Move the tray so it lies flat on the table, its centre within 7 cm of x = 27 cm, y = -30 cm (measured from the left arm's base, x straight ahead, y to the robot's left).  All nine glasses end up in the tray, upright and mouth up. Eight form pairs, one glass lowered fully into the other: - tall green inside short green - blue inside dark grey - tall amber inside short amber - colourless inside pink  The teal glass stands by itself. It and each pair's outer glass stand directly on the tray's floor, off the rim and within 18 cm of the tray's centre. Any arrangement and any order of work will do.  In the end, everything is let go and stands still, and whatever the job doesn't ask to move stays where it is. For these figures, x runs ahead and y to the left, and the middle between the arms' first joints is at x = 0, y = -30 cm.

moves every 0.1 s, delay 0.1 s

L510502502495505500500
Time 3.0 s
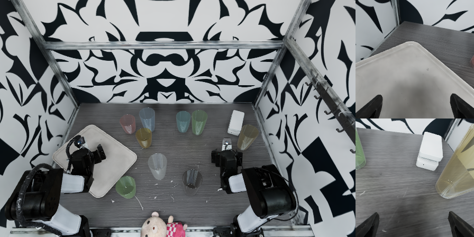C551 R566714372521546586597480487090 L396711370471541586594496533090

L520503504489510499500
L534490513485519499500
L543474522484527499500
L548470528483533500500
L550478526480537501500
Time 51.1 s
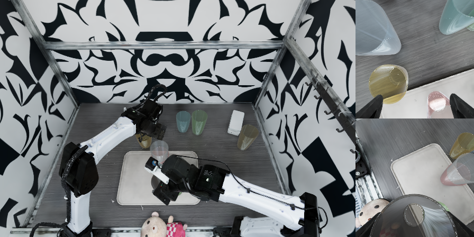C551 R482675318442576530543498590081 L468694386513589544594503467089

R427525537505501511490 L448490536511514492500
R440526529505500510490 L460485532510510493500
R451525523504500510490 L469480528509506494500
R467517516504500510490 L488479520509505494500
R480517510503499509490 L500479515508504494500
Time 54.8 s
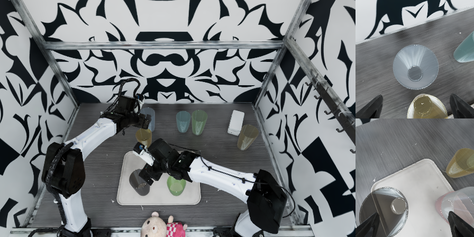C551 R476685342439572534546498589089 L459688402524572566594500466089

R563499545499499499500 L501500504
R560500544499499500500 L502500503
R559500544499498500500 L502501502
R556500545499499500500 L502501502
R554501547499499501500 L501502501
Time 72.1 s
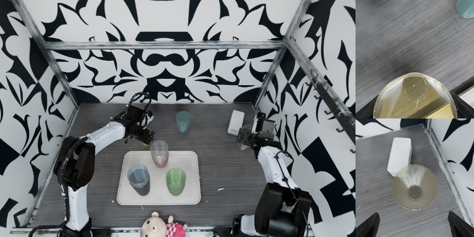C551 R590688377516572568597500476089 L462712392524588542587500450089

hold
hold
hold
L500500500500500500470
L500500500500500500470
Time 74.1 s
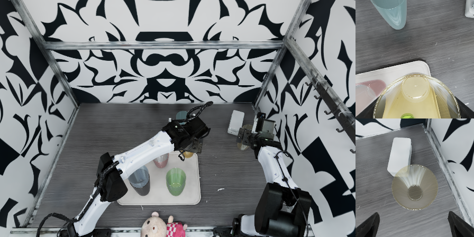C551 R590688377516572568597500476089 L518691361513588546598495483082

L497553503502489500490
L496543508503493500490
L498534508504496500490
L497521507504498501490
L493516506503498502490
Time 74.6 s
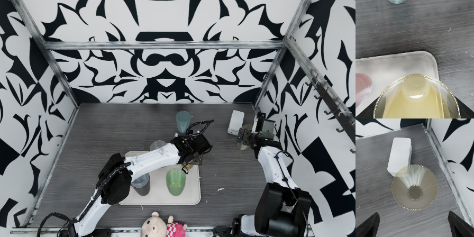C551 R590688377516572568597500476089 L517709359508589545599497489082

L492509506502498503490
L492505506502498503490
L492502505502498503490
L492502505502498503490
L492502505502498503490
L492502505502498503490
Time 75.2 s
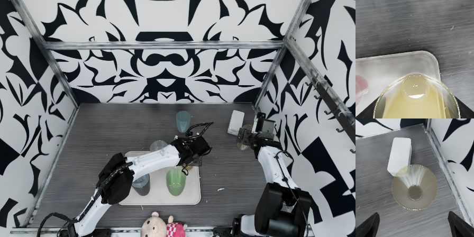C551 R590688377516572567597500476089 L517711359508589546599497490082

L493502504502498503490
L494502502
L495503501
L497503500
L498501500
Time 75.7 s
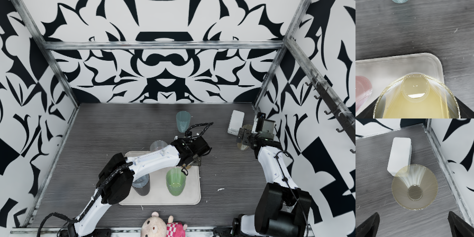C551 R590688377516572567597500476089 L515712360505588548600500491082

hold
hold
hold
L500500500499500499514
L500500500500500500509
L496490497499500501508
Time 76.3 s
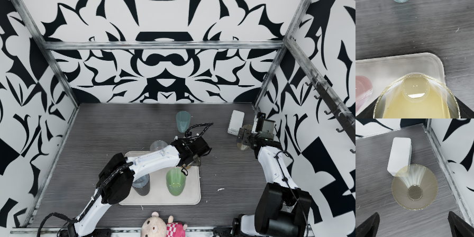C551 R590688377516572567597500476089 L515712360505588548600500491089

L493480493498500503500
L495466492498501502500
L499452493500502501500
L507451505504506497500
L512456515507509495500
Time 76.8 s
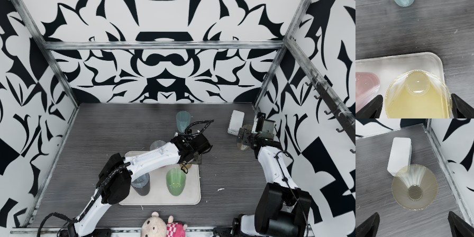C551 R590688377516572567597500476089 L515703360504588547600501491089

L514460536514517494500
L516459555521524493500
L512459568527530490500
L508459570530534488500
L502458563532538485500
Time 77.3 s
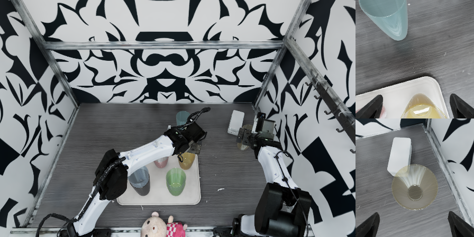C551 R590688377516572567597500476089 L513701378516580558595502470089

L502454560535540482500
L497455555533538481500
L494455554530535481500
L500458546524527484500
L505464538518519487500
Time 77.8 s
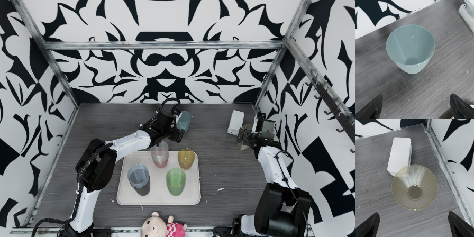C551 R590688377516572567597500476089 L500701402545561566582500443089

L515472520513515491500
L523480506509513493500
L522482499507511495500
L519479499507509495500
L517480500507508495500
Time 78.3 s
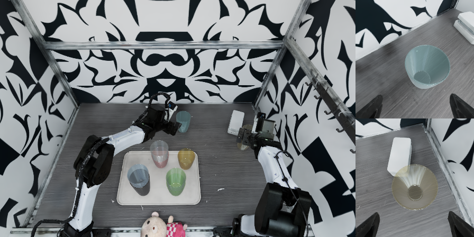C551 R590688377516572567597500476089 L499699407552555566579500438089

L516480500506507496500
L514482500506506496500
L511487500504504497500
L507494499502502499500
L503499499
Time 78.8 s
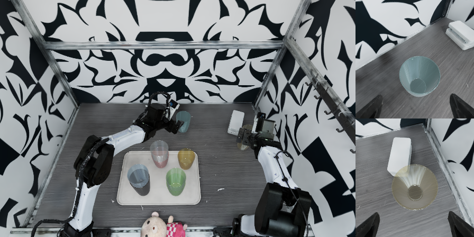C551 R590688377516572567597500476089 L503694407558549565574500433089

hold
L498502500
L498503500
L498503500
L498503500
L498503500
L498502500
L498503500
L498502500
L498502500
L499502500
L499502500
hold
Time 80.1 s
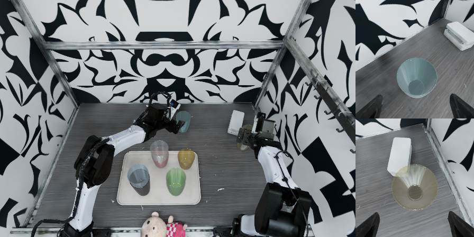C551 R590688377516572567597500476089 L504694407558549565574501433089

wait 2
R502507505502500499500 L502508503501500499500
R504515509503501498500 L505516504502500498500
R506522516503501499500 L510525508500500499500
R508529519 L514530510499500501500
R509524525 L520524515
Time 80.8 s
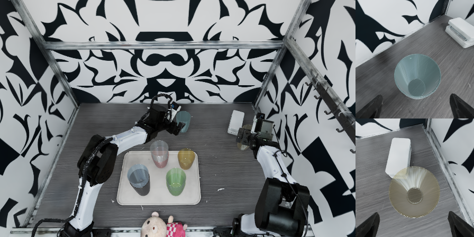C551 R591694380517572568597500476089 L505702409558551564574500433089

R509517528501501499500 L524511519
R510508529 L526498521502501498500
R510500532503500499500 L525492521503501497500
R508495523504500499500 L516494513
R504496513 L508499504
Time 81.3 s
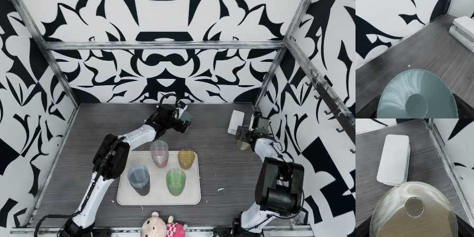C551 R594700390517573566597500475089 L514704418559547565574502432089

R502497504 L503503498
R502498503 L503501498
R502498503 L503500498
R502498503 L503499499
R502498502 L503499499
